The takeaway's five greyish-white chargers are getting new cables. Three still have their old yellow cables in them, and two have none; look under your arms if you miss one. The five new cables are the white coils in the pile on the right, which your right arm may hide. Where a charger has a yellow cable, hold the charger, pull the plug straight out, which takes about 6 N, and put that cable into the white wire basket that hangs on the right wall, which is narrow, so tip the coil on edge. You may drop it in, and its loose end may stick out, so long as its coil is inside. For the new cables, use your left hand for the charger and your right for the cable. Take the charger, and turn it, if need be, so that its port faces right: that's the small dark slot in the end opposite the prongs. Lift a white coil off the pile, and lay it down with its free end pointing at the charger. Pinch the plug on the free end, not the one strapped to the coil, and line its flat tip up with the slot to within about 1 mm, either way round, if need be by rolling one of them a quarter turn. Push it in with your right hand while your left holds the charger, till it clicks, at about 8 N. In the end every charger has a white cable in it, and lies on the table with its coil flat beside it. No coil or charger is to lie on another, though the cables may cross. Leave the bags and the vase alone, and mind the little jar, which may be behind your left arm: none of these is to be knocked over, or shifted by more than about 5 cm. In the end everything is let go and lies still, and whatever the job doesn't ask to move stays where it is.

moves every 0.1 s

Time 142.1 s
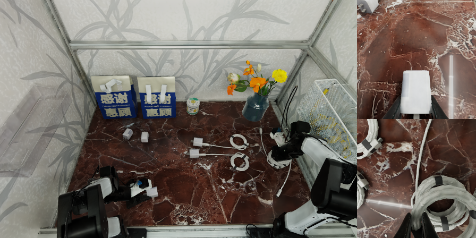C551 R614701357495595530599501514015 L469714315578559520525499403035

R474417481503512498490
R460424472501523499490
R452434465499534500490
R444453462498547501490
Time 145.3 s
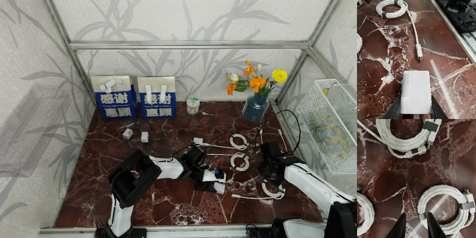C551 R601705334526592528567503426029 L542710320577560476475494403035

R478478483508452493500 L505506511505497498490
R475487480508446492500 L504506510505497499490
R472488484509443493500 L504506509504497499490
R470489487511441495500 L504506509504497499490
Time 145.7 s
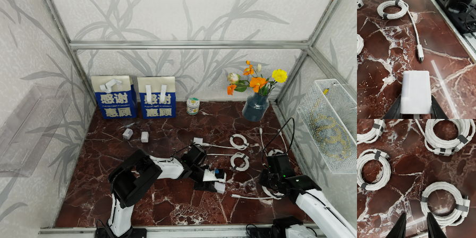C551 R594699328512587549595504468028 L542711321577559477475495403035

R467491488511440496500 L503506509504497499490
R466496487512438498500 L503505508504497499490
R464497487513437500500 L502502506503498499490
R461502485513435504500 L502500504
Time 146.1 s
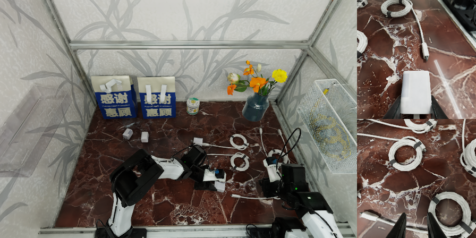C551 R589698324486581557598503520028 L543712322578560480477498403035

R456501484514432507500 L501499502
R453502483515430511500
R452502481516430514500
R454502481518434516500
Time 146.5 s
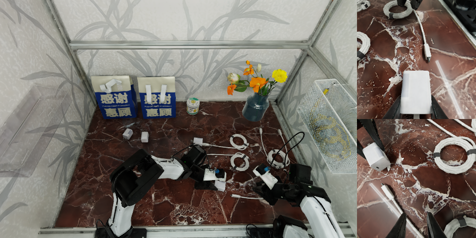C551 R580704319448576539569510572028 L543712323578559481477499403035

R457499483521439516500
R466498491521456514500
R473501498519471511500
R482497502516484508500
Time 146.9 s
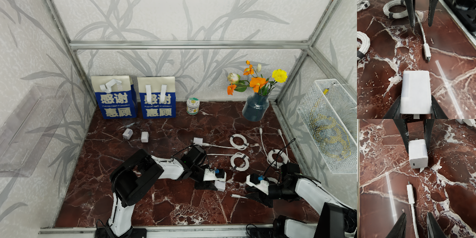C551 R571708315428567519531506595028 L543712323578559481477499403035

R487495501510492506500
R491493501506496506500
R492492499503498506500
R492493498501498506500
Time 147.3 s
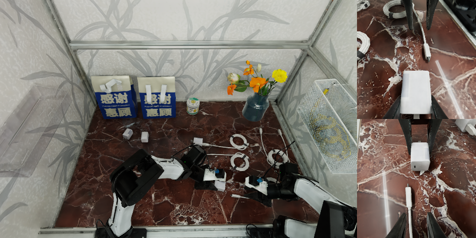C551 R571708316427565521526499596028 L543712323578559481477499403035

R492493497500499506500
R493494497499499505500
R495496497499500504500
R497498497
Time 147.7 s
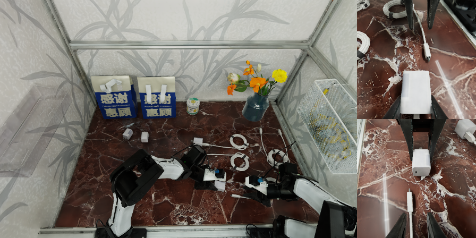C551 R569707316424562520525499597028 L543712323578559481477499403035

R498499497
hold
hold
hold
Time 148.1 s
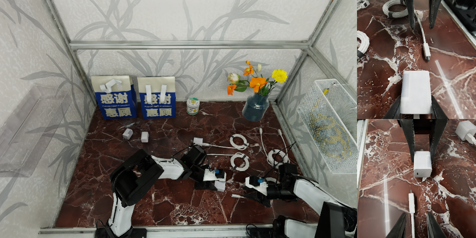C551 R569706315423561520525500597028 L543712323578560481477499403035

hold
hold
R492508498499496499500 L499500492500496500490
R483515496499491499500 L498501484500491500490
R483521497499491499500 L499503486501490500490
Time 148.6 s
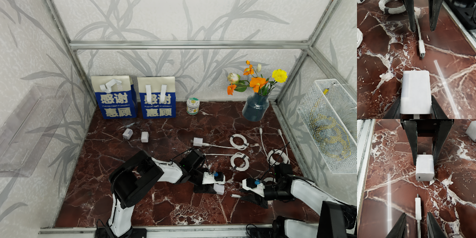C551 R565709312422561513518503598028 L542714319578560482479497402035

R490524503501495498500 L502502494502491499490
R497520509503500498500 L503502505502492500490
R500517510505501498500 L501502507502494500490
R503513509504501496500 L500502508502495501490
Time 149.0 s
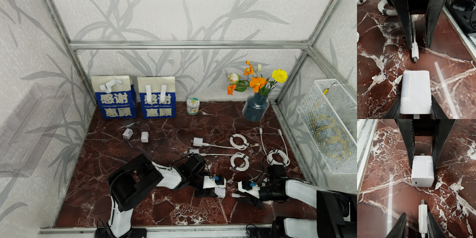C551 R562713312420559511515503599028 L543714316580559484483497402035

R504512505501501496500 L499502507502496501490
R504507506502501496500 L499502507502496501490
R504505506502501496500 L499502506503496501490
R504505505502501496500 L499502505502497501490
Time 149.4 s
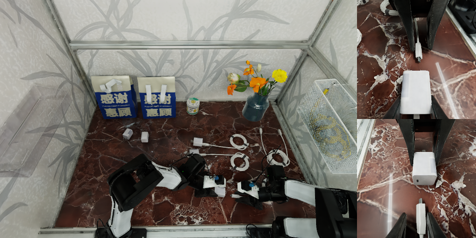C551 R562715313421560511516503599028 L543714317580558486485498401035

R504505504502500497500 L499502504502498502490
R503504503502500497500 L498502503
R502503502 L499502501
R502502501
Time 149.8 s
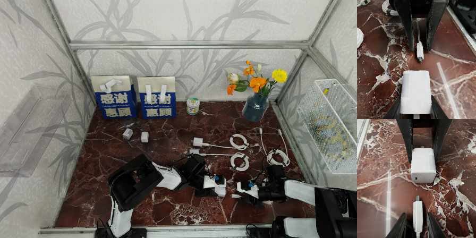C551 R563716314422562512516501599028 L543714317580559488485499401035

hold
hold
hold
hold
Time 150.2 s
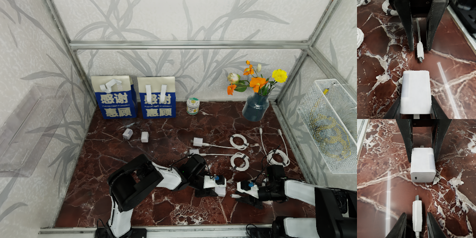C551 R563716314423562512516501599028 L543714318580559488485500401035

hold
hold
hold
hold
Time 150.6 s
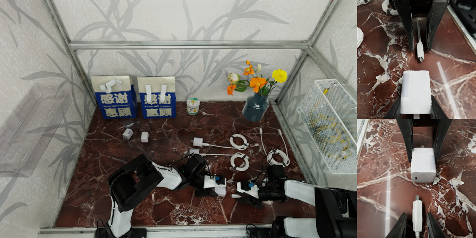C551 R563716314423562512516500599028 L543714318580559488485499401035

R500500499499500500471
R500500499499500500471
R500500500499500500489
R500500500499500500489
R500500500499500500489
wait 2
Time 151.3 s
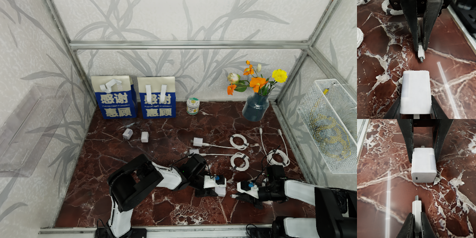C551 R563716314422562512516501599011 L543714318580559488485499401035

hold
hold
hold
R501495504504501500490 L500498504496500500490
R501489507509501500490 L500495508493500501490
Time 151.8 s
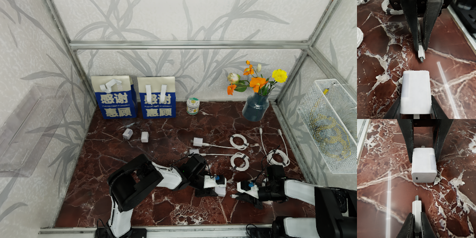C551 R563715314422562512516500599011 L543714318579560487486498401035

R502489513517502500490 L501495513488500501490
R502490517523502501490 L503497516484500501490
R502495515520502501490 L505499511486501499490
R500495515517501502490 L505502503488502498490
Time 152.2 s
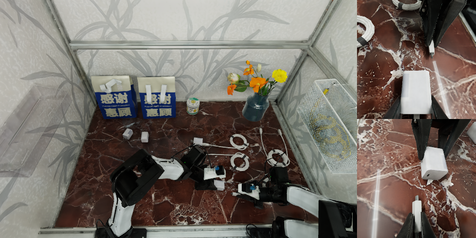C551 R564714316424561522517486597011 L543713324577562484489488401035

R499493514513500502490 L504502497492503498490
R499492511510500502490 L504502496494502498490
R498492509508500503490 L504502495495502498490
R498493507507500503490 L504502495496502497490
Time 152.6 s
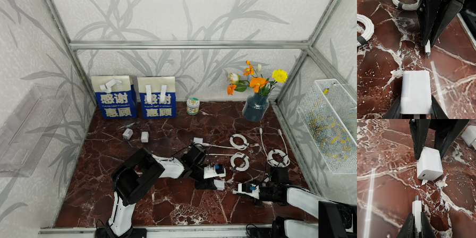C551 R564714318424560526517480596011 L543713324577561482489485402035

R498493506506500503490 L504502495496502497490
R498494504504500503490 L504502495496502497490
R498495503503499502490 L504502496496502498490
R498497501 L503502496497501499490
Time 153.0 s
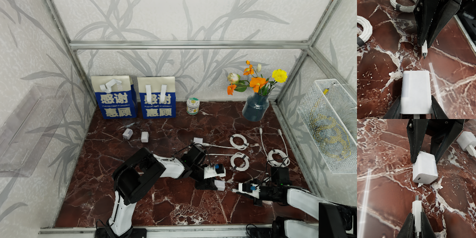C551 R564713319423557528518476596011 L543713324578559479487483402035

L501501497
L500501498
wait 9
R499499502500500501490
R498499503500499502490
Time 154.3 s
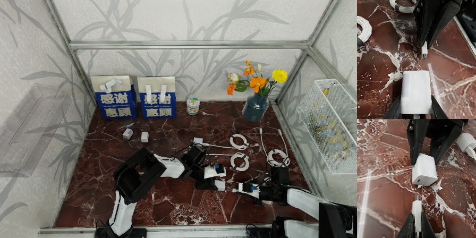C551 R563713319422557528518477596011 L544713324578559479487482402035

R497499504499499503490
R496498505499499503490
R495496505
R494497504
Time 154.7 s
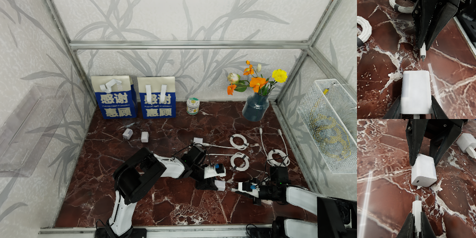C551 R563713320421556527517478596011 L544713324578559479487482402035

R493498503501499500490
R494499502
R495500501
R496501501
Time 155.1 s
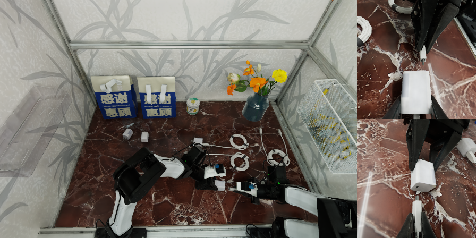C551 R561712320420555526516477596011 L544713324578559479487482402035

R497502500499502498490
R498504499498502498490
R499505499498502498490
R499506498498502498490
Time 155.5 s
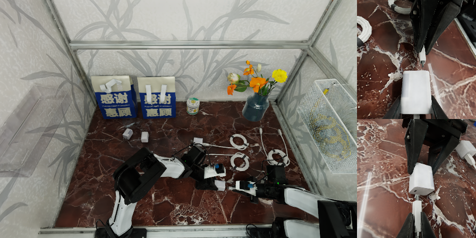C551 R559711321420554527516476596011 L544713324578559479487482402035

R499506498498502497490
R499506497498502497490
R500505499499502497490
R500505499499502498490
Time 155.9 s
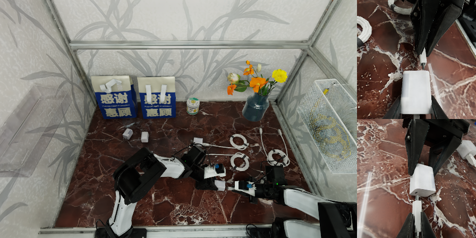C551 R559712321421555527516477596011 L544713324578559479487482402035

R501506498499502498490
R501506498499502498490
R501505498499502498490
R501505499499501498490
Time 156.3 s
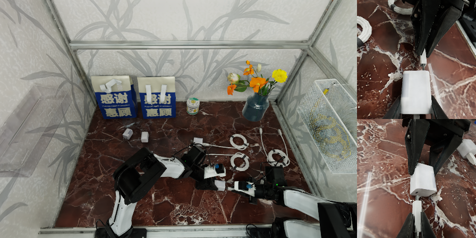C551 R559712321421555527517477596011 L544713324578559479487482402035

R501504499
R501503500
R501502499
R501502499
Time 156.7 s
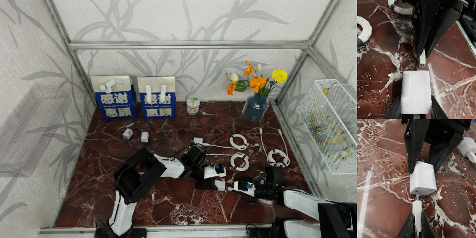C551 R559713321422556528517477596011 L544713324578559479487482402035

R500501499
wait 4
R500500499
R499500499
R498500499
R498500499
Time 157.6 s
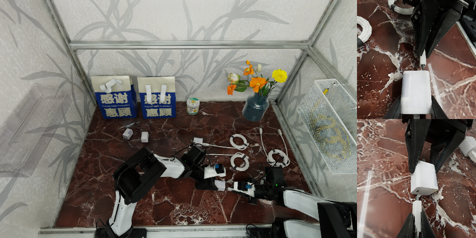C551 R559713320422556527517477596011 L544713324578559479487482402035

R498500500
R498499502
R498498502
R498498503
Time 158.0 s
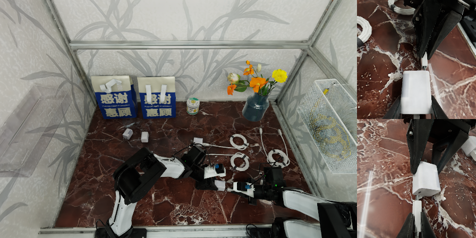C551 R558713320422557526517478596011 L544713324578559479487482402035

R498498503
R498498503
R498498503
R499498503
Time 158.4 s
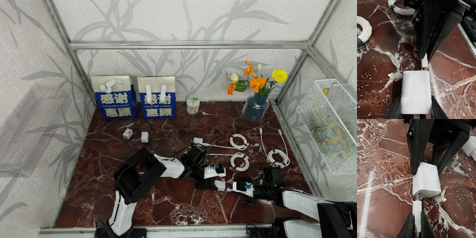C551 R558713320422557526517479596011 L544713324578559479487482402035

R499498503
R498498503
R498498503
R498498503
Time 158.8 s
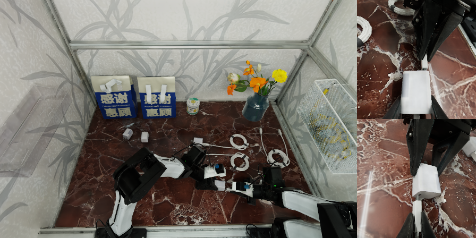C551 R557713320422557526517478596011 L544713324578559479487482402035

R499498503
R499498502
R499498502
R498498502
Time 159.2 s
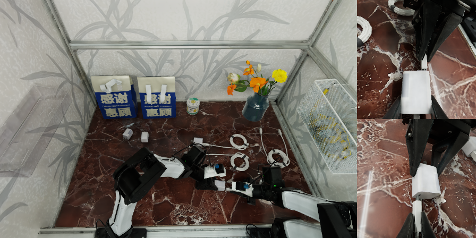C551 R557714320422557527517478596011 L544713324578559479487482402035

R498498502
R498498502
R498497502
R498497502
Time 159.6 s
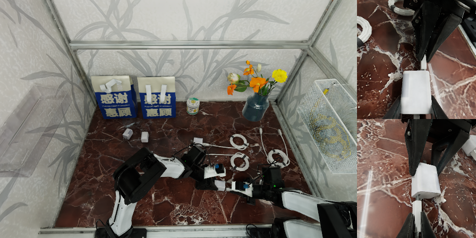C551 R557714320423557527518479596011 L544713324578559479487482402035

R498497502
R498497501
R498497501
R498497501
R498497501
R498497501
R498497501
R498497501
R499498501
R499498501
R499498501
R499498501
R499498501
R499498501
R499498500
R499498500
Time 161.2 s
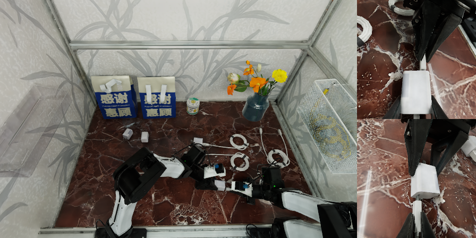C551 R557714321423557528518478596011 L543713324578558479487482402035

R499498500
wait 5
R505499499
R510499498
R518500497
R525505495497501497490
